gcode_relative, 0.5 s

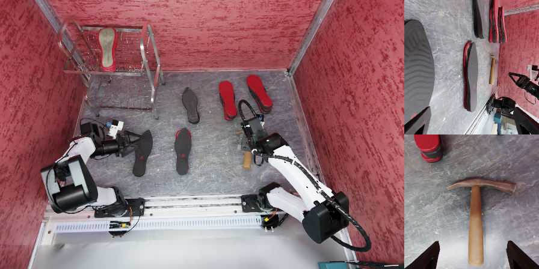R 229 -257 131, 48 -11 -87, -22 -98 0, 81. L 252 234 114, 34 -83 -44, 2 -46 89, 94. Camera -148 -24 955, 46 -2 -89, -4 -100 1

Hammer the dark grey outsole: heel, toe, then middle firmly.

T1 G91 G1 X63.1 Y-16.9 Z-58.0 A0.3 B-0.6 C-0.1 S64.5
T2 G91 G1 X0.0 Y0.0 Z0.0 A0.0 B0.0 C0.0 S94.8
